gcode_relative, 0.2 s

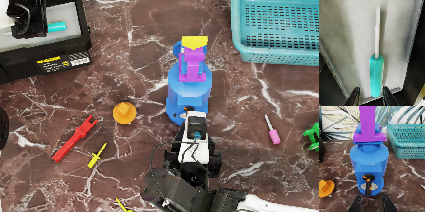R 272 -56 152, 95 -5 -30, -6 -100 -2, 29. L 530 273 133, 27 -4 -96, 95 14 26, 34. Camera 7 -2 857, 41 1 -91, 0 -100 -1

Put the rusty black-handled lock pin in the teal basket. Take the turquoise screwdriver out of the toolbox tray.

T1 G91 G1 X6.6 Y-0.2 Z-1.9 A0.0 B0.0 C0.0 S28.2
T2 G91 G1 X2.2 Y0.3 Z-7.7 A-0.4 B0.0 C0.3 S33.6
